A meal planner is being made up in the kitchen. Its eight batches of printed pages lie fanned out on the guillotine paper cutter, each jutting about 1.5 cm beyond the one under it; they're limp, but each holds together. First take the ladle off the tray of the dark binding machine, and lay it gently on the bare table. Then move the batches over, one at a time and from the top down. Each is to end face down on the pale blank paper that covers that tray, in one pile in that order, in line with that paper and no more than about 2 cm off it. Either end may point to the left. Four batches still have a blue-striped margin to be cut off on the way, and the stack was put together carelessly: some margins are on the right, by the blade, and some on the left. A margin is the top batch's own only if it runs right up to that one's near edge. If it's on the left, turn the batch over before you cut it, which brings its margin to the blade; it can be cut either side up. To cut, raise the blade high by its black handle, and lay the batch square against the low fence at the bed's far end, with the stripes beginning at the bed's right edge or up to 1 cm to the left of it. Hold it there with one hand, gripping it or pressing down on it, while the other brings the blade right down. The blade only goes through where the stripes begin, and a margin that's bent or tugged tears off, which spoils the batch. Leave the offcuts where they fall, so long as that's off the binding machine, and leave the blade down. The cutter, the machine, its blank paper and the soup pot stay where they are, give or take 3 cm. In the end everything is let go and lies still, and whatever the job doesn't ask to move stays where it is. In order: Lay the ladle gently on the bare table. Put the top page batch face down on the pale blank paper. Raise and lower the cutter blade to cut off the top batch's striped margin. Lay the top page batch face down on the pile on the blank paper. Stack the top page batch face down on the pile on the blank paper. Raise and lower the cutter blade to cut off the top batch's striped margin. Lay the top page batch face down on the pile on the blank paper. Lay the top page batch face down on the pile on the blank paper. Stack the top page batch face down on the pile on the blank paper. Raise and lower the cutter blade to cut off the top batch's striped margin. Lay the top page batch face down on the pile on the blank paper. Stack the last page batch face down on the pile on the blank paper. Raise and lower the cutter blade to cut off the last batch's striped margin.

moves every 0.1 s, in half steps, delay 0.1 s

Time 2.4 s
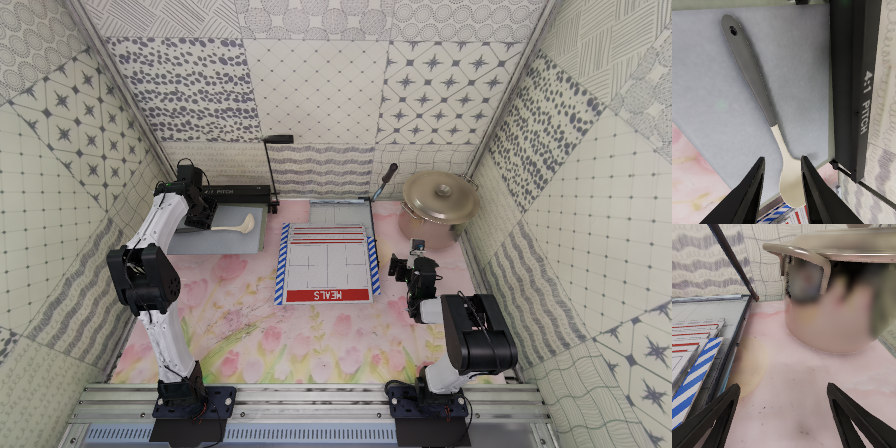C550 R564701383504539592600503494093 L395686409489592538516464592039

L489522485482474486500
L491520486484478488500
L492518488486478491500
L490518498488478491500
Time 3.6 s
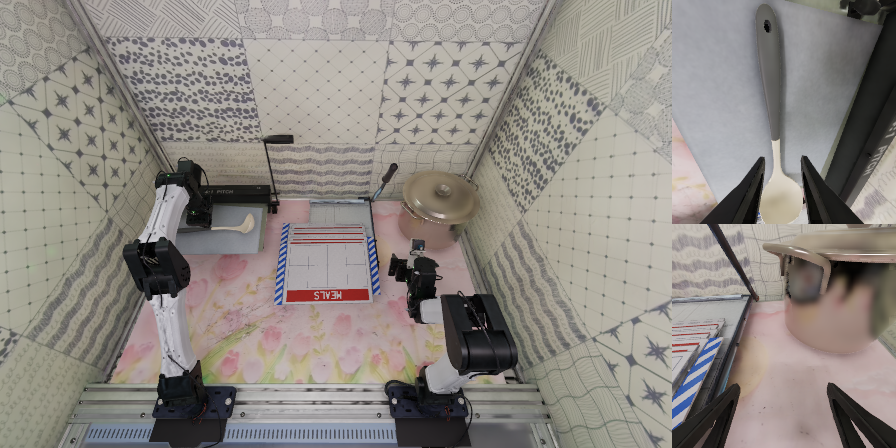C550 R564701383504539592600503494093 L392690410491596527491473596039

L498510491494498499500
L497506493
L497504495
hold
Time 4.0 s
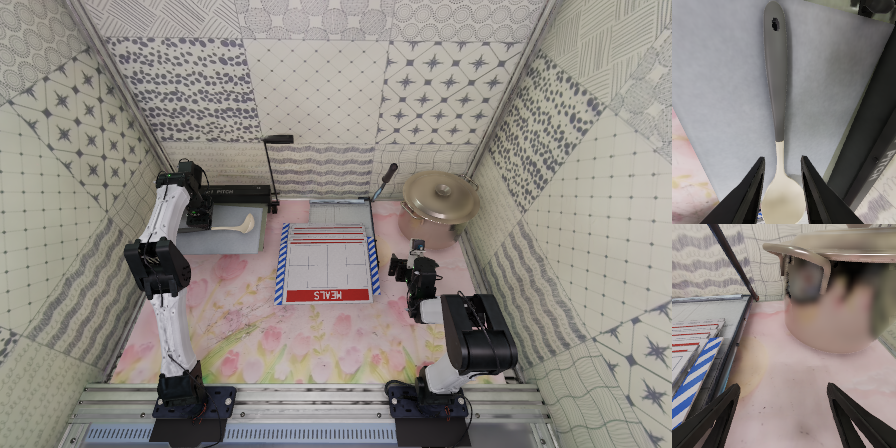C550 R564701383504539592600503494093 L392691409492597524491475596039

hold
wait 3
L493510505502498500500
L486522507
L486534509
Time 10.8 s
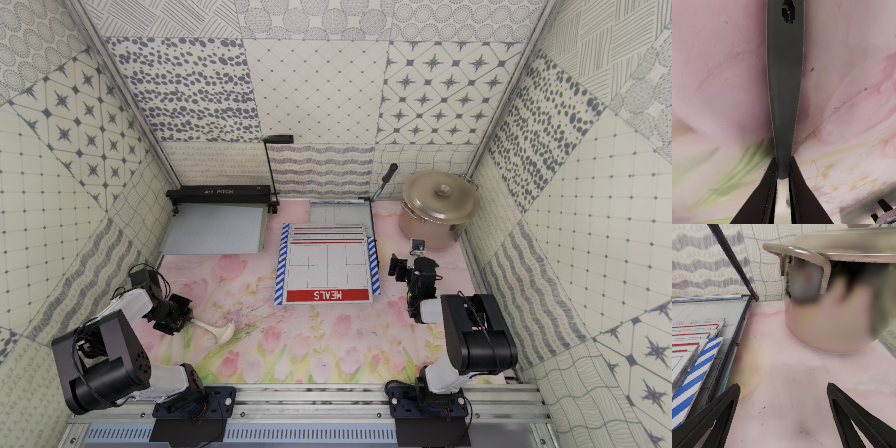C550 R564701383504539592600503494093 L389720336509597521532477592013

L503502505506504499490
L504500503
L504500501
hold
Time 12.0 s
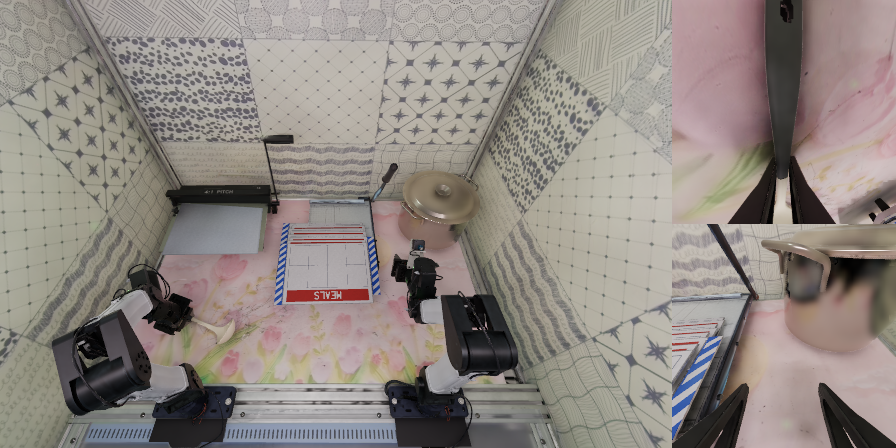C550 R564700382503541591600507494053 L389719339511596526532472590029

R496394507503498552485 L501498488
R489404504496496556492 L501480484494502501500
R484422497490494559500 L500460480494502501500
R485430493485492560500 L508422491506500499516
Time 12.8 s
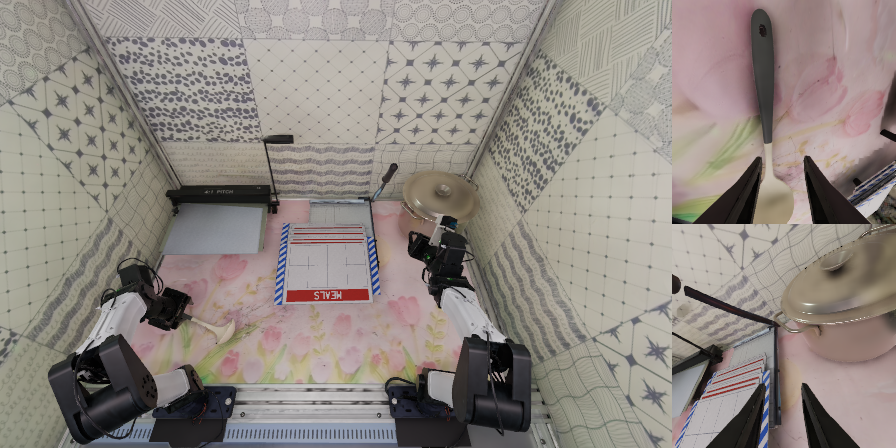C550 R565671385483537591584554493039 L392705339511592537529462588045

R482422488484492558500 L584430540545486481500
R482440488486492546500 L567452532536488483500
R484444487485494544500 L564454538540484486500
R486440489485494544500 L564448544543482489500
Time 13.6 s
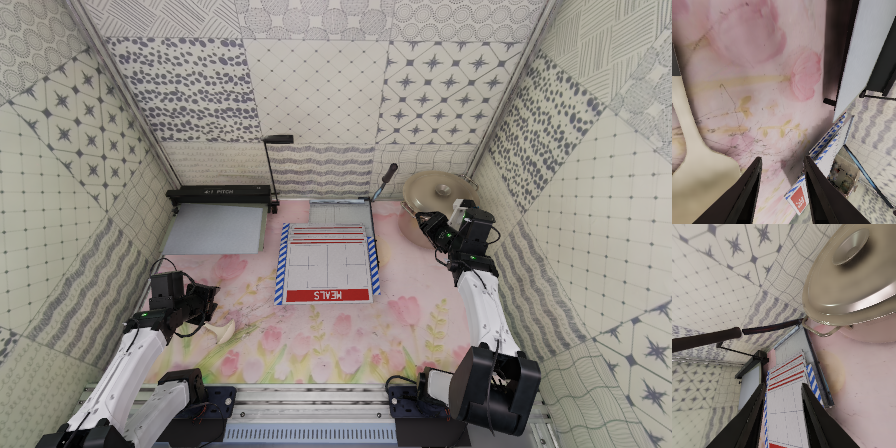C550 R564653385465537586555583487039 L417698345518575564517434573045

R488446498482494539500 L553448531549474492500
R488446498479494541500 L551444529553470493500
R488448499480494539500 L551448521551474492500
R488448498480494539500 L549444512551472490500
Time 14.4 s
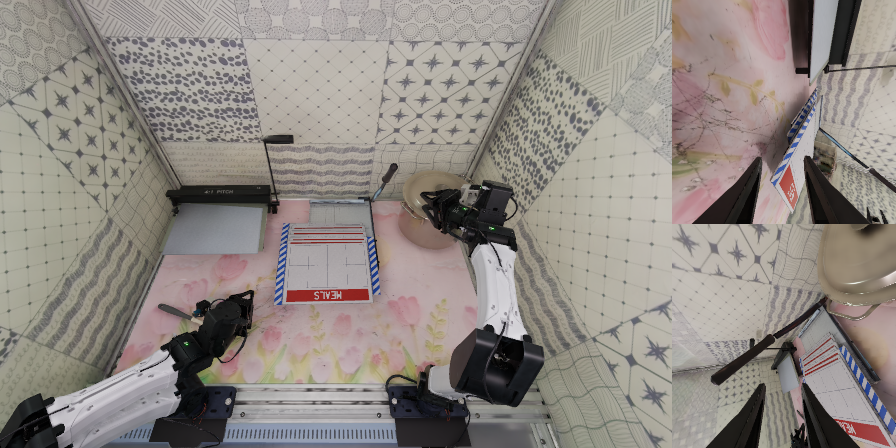C550 R562637388451536579526593473039 L443698342516548586514413546045

R488456498476494536500 L553442489552470486500
R489468494480494528500 L531440498543472482500
R489472494480494528500 L535442499540474486500
R489472496477494530500 L545444499537478491500
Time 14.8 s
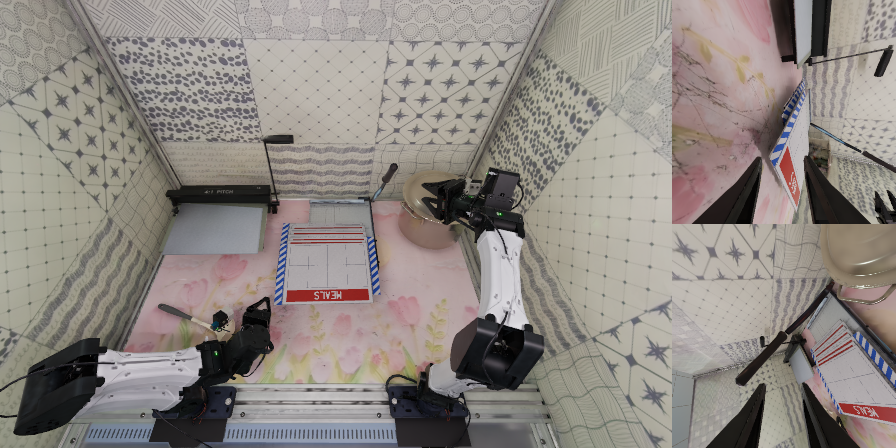C550 R561632389445536575514593465039 L451697339509534594515407532045

R488466499477494532500 L572452489535486499500
R491472496483496525500 L558450496527486496500
R489476494480496526500 L558454498526486491500
R487476495478496528500 L564466497526486493500
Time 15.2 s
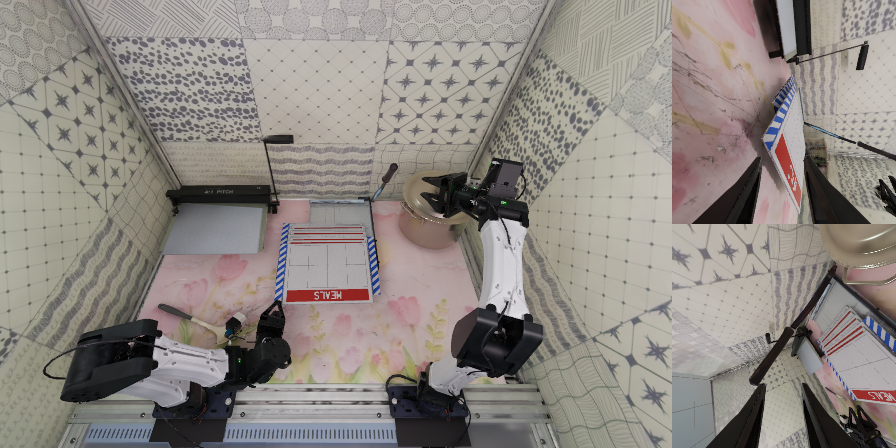C550 R560629390440536571503590457039 L461697337505523597519404522045

R488472499475494532500 L578490490524490503500
R491480496479496524500 L559482492519492498500
R487484495476494526500 L556482495517490495500
R482484496474494527500 L562490495515490497500
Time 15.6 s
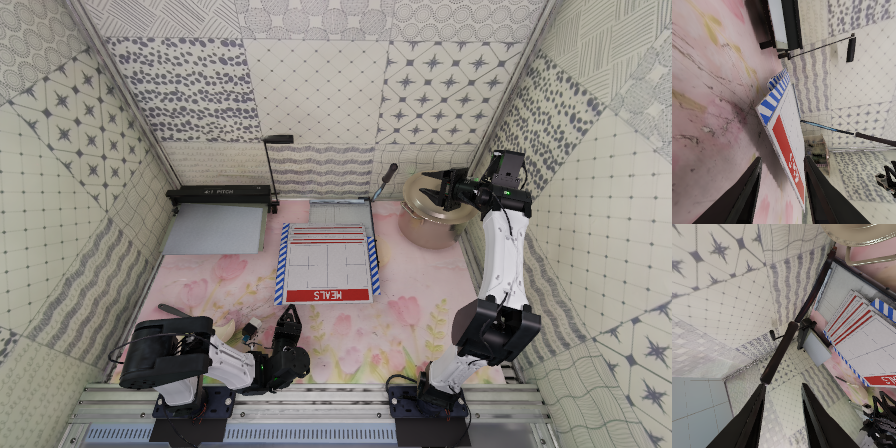C550 R559626392436536567494585448039 L471700335503516599524404515045

R480480500473494529500 L575508491514492503500
R473482501469494532500 L581510493511494506500
R467482501464494533500 L582506497509494506500
R467484499467494532500 L574500499507496506500
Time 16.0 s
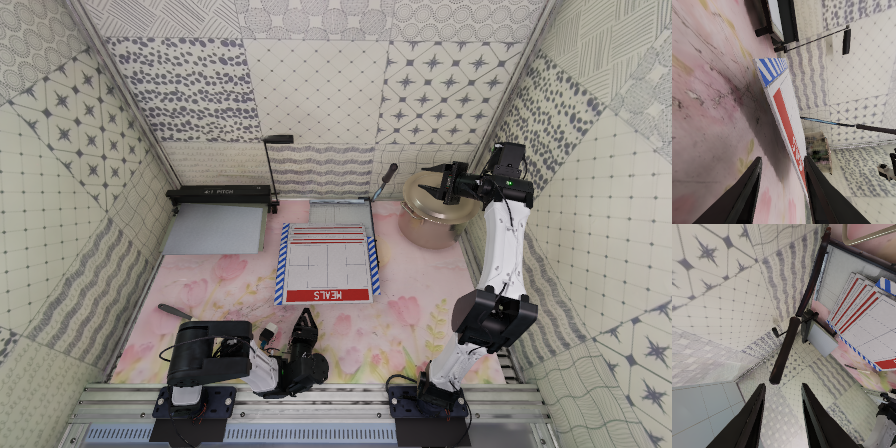C550 R559623394431536563484577439039 L483706334501512599527404511045

R459486500467492530500 L568496506507496495500
R458490497467492530500 L557496512504496489500
R462488498470492526500 L552490515504494482500
R462490498473492523500 L542482523504494472500
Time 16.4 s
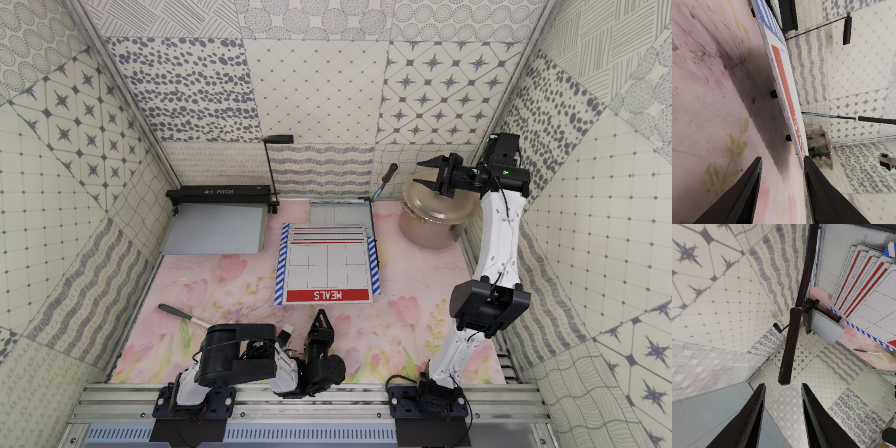C550 R554621396426535558477567429039 L493708335501510599524404510045

R464492497475494519500 L529482529503494466500
R466494495478494518500 L518486530503494466500
R473496492483494515500 L518484522501498474500
R477496493487496512500 L521480519501500476500
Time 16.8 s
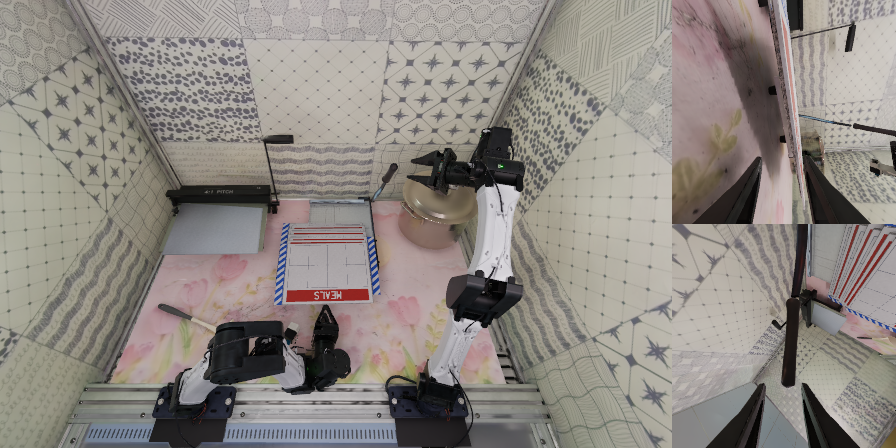C550 R551620398424535554474559424039 L495708339499509600512401509045

R477498493490496510500 L519480518500500480500
R475496495490494508500 L516480522502500480500
R477496495492494509500 L515482524502500480500
R478494497494496507500 L516482522502500482500
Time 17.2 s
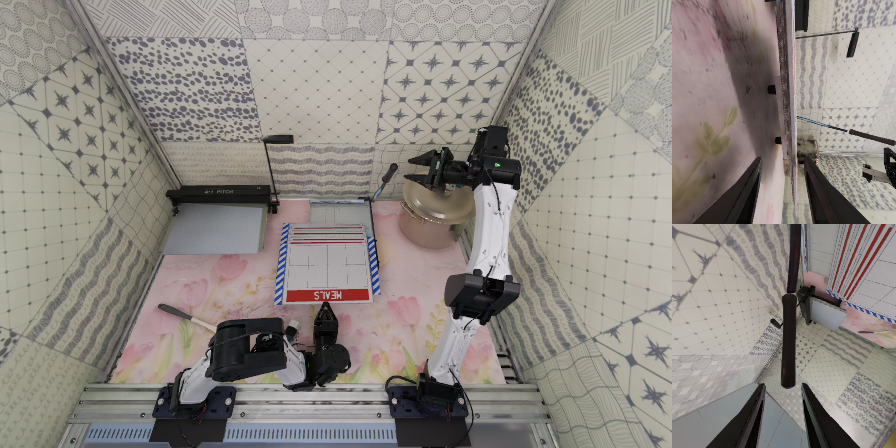C550 R549620398423535553473557422039 L495708341499509600504401509045

R480500496492496507500 L517482518501502486500
R485500495494496507500 L518482512500502490500
R489498496497496505500 L517482508502502490500
R491496496497496504500 L517482506502502492500
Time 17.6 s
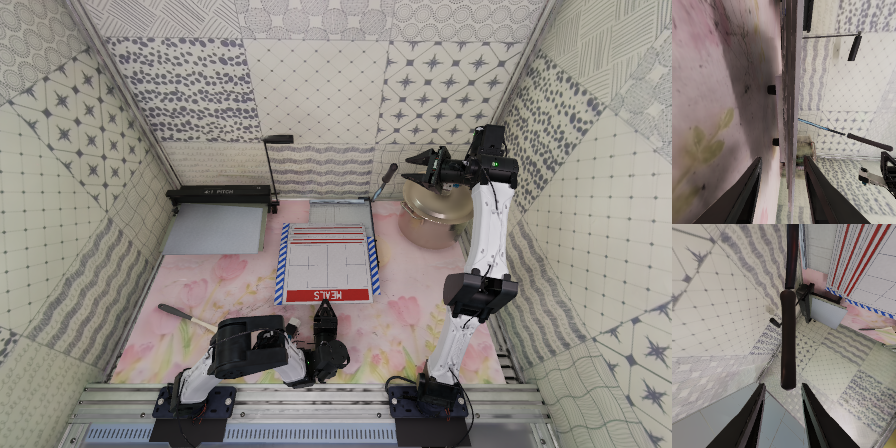C550 R548621398422535552472554421039 L495708343499509600501400509045

R491494494 L515482505501500494500
R489494494 L515486505
R489500494497496504500 L511488504
R491502494 L505492503
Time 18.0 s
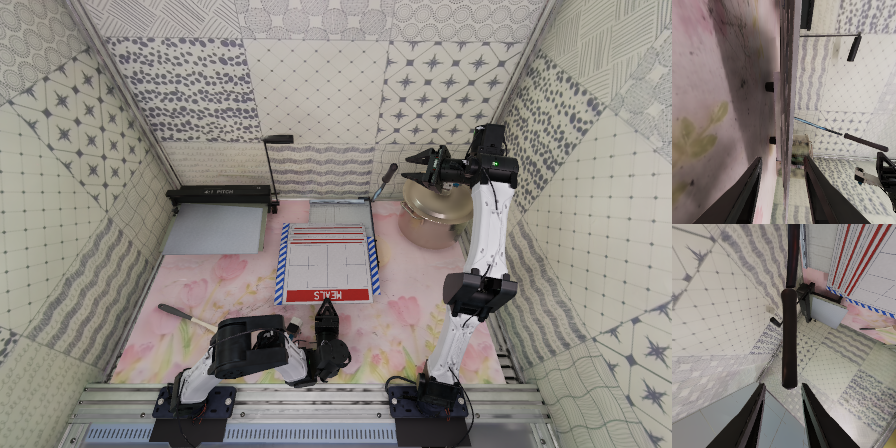C550 R547620398422535551472554421039 L497706343500509600498400509045

R495502495 L502496502
L502496500
R499496496 L502496500
R501494496 L500494500
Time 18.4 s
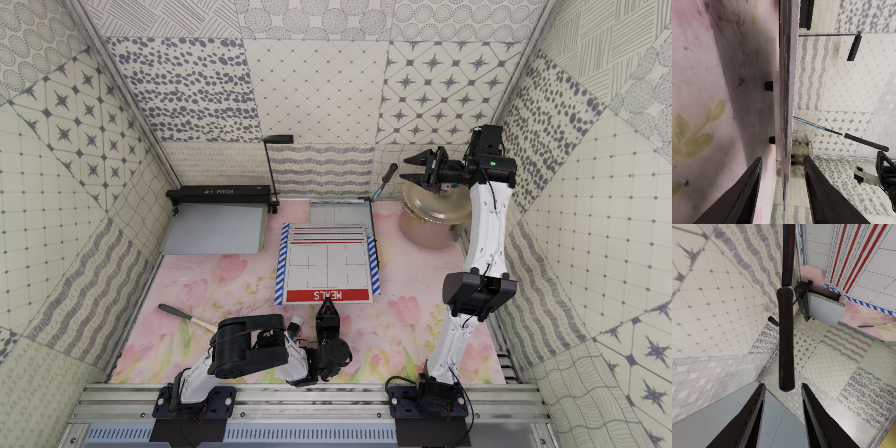C550 R547620398421534550472553420039 L497706344499509600499400509045

R500496498 L500496500
R500496498 L500494500
R500494498 L500494500
R500494498 L500494500
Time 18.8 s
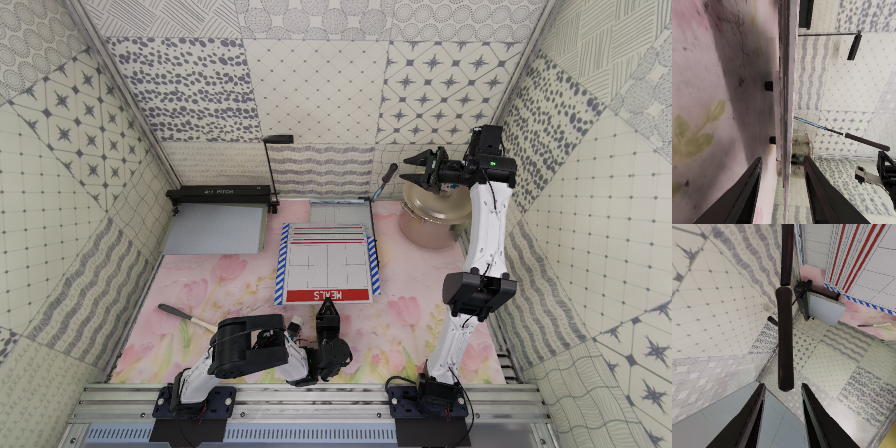C550 R547621398420535550472552419039 L497706344499509600499400509045

R500494498 L500496500
R500496498 L500496500
R500496498 L500496500
R500496498 L500496500
R500496498
R500496498
R500496498
R500496498
hold
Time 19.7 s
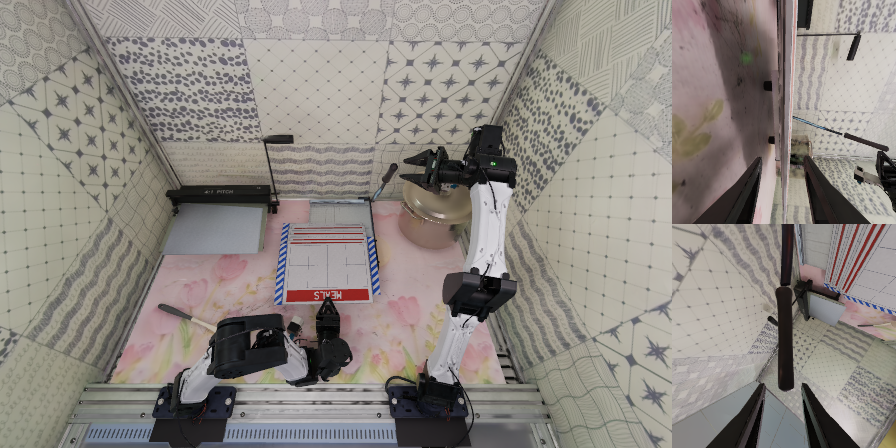C550 R547620397420534550472553420039 L497706344499509600499400509045

hold
hold
hold
R502502502
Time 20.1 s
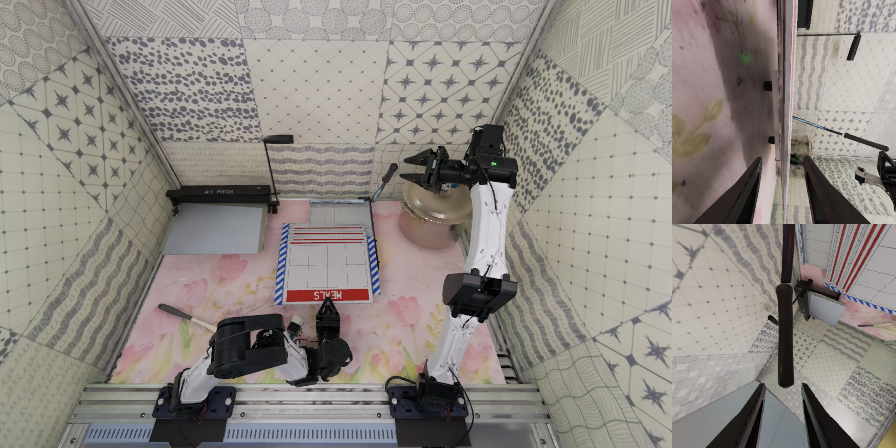C550 R546620397421534550472553420039 L497706344499509600499400509045

R484512509 L500490500500500498460
R468522514502498498500 L500482500501500496460
R459522518502498498494 L500478500501500496475
R460510524507500497494 L500480500
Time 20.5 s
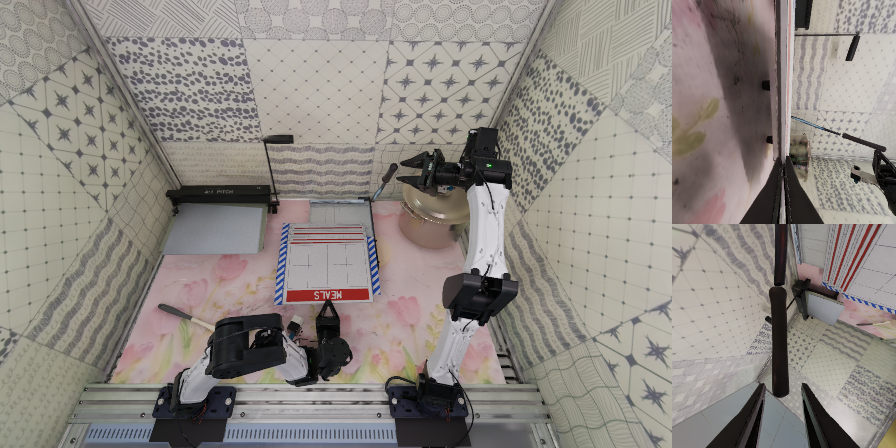C550 R542623397419535547474551418037 L497703344500508600497400508003

R479502524509504496500 L498488500
R488502520507504497500 L498494500
R497498514505504497500 L498492500
R500496510 L498490500
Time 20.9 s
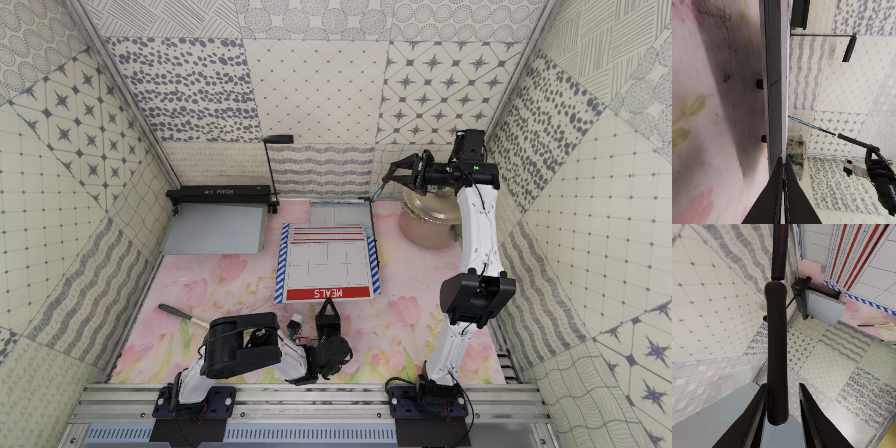C550 R539624400419533549474553419034 L497701344500508600496400508002

R501498506 L498466502
R501498506 L499450504497500504498
R499498506 L499454504
R499498506503502496484 L499460506499500504498
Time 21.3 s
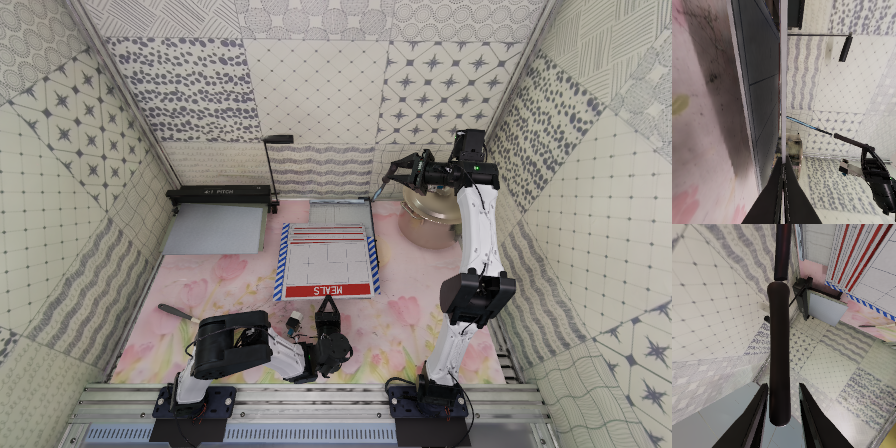C550 R539624400420534549473553420034 L497694344500508600496400508002

R499498504502502498484 L503472507501500504498
R499496504502502498491 L502476509503500505498
L503470507
L505466507504500499498
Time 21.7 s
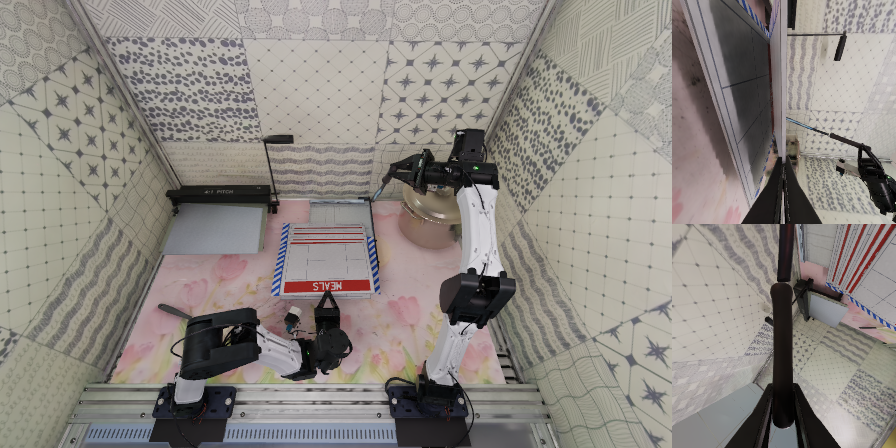C550 R539624400420534549473554420022 L497691345499508600499400508002

L505466505505500497498
R500498502502500498506 L505470505505500497498
L505470505505500497498
L505470505505500495498
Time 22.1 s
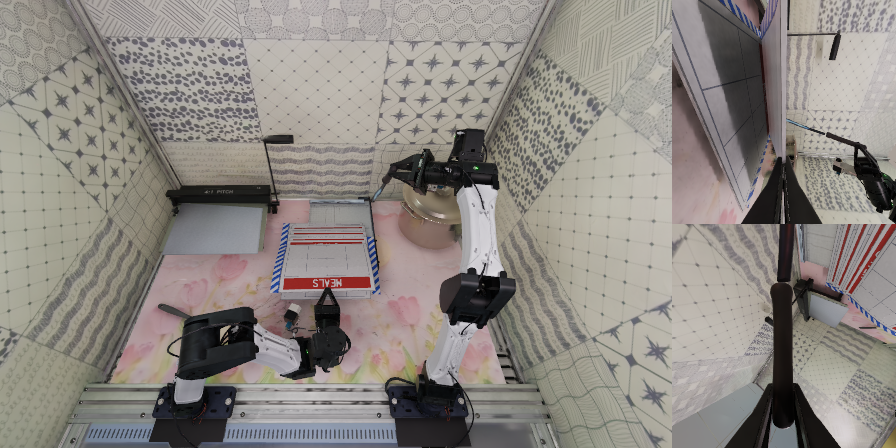C550 R539624400420534550473554420022 L497688345499506600500400506002

L505472505505500495498
L503478505503500495498
L504484503
L504488503
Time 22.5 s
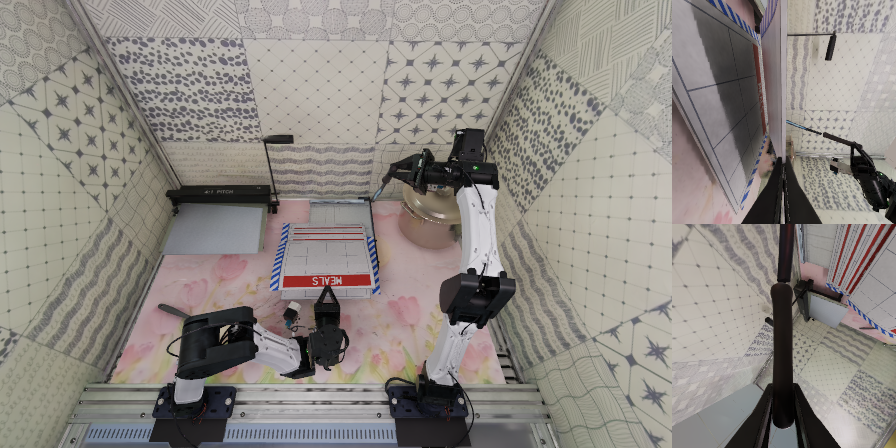C550 R539624400420534550473554420022 L497686346499505600500400505002

L504488501
L504490501
L504490501
L504492501
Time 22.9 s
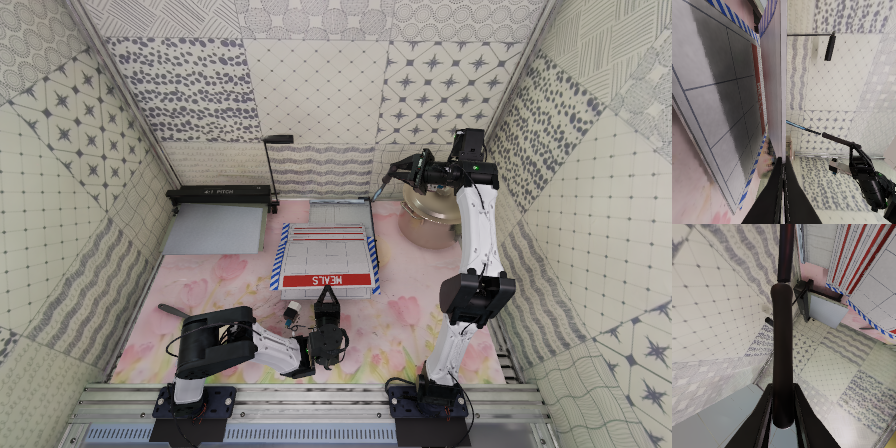C550 R539624400421534550473554420022 L497685346499505600499400505002

L502496500
hold
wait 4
L498482510501500516498
L497464522501502533498
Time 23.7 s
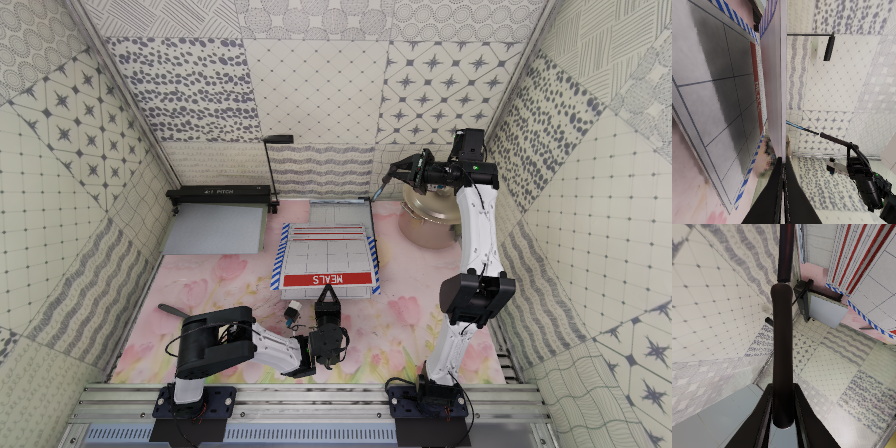C550 R539624400421535550473554420022 L497684346499504600499400504002

L498448530503502546498
L499444533503504554498
L504452529501506562498
L504460527501506566498
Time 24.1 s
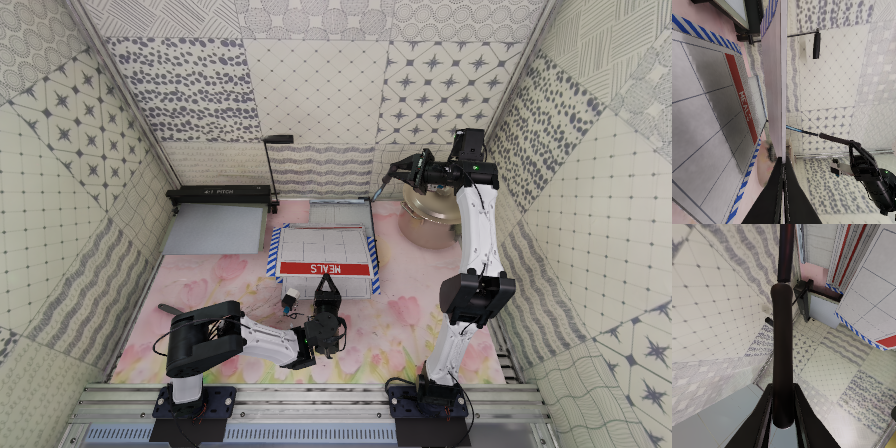C550 R539624401421535550473554420022 L496675351497502600518402502002

L506464528500506567498
L506466528500506569498
L507470526498506569498
L509472524498506567498
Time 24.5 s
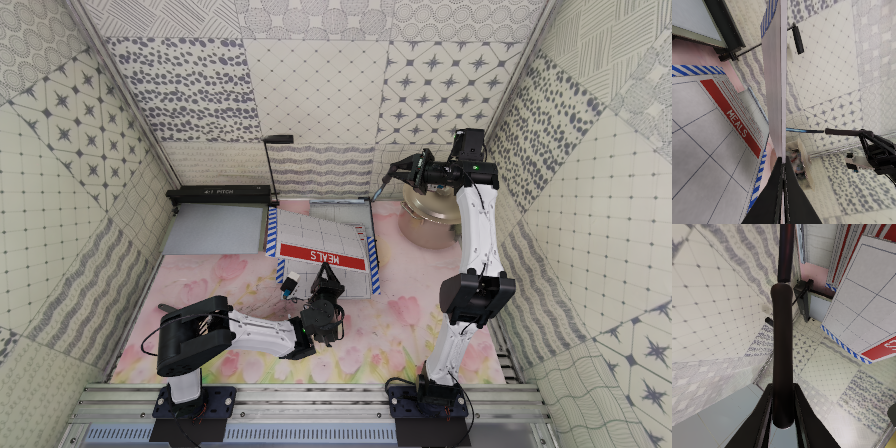C550 R539624401421535550473554420022 L495668356497501600545411502002

L509476524498506567498
L509482524498506567498
L508484522496506567498
L508484520496506567498
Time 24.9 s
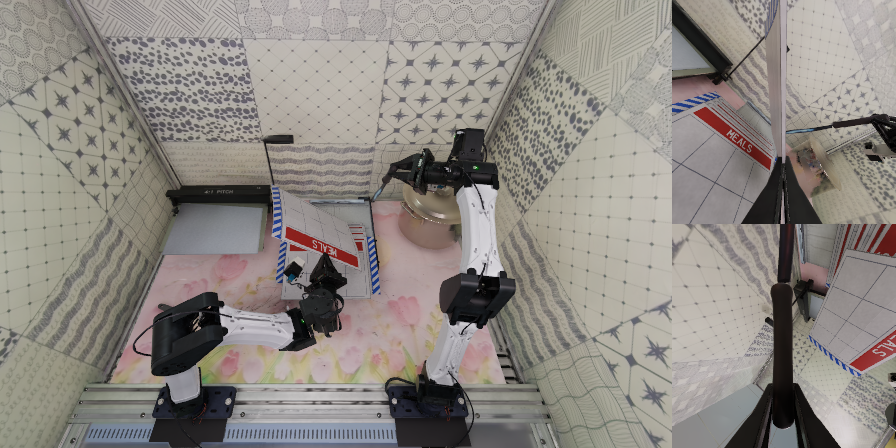C550 R539624401421535550473554420022 L495663360497501600569427502002

L508482520497504565498
L506484520497504565498
L506488520497504565498
L506488520497504565498
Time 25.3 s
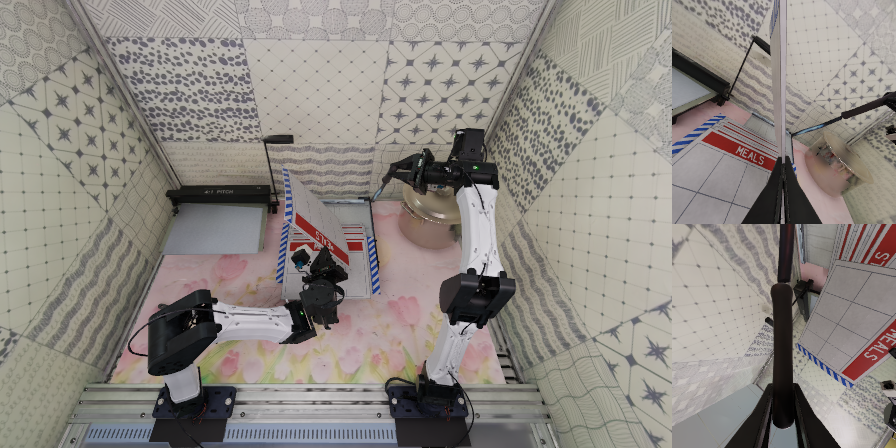C550 R539624401421535550473554420022 L495660363497501600587450503002

L506488518499506565498
L506488518499506563498
L506492518499506563498
L508492518497504561498
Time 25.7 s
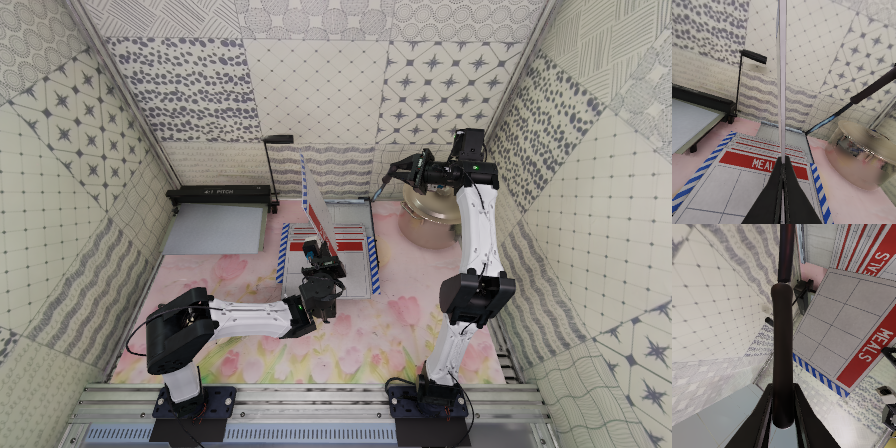C550 R539624401421535550473554420022 L494659366498501600598478503002

L510496519497504561498
L512502519497504561498
L514512519497504563498
L518520522497504563498
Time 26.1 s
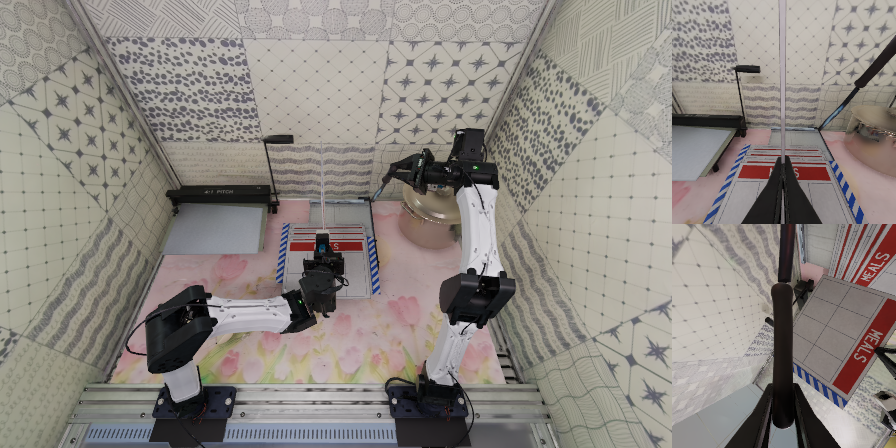C550 R539624401421534550473554420022 L494657369497501600600505503002

L522530523497504563498
L526542524495504564498
L528550522495504564498
L530548523495504564498
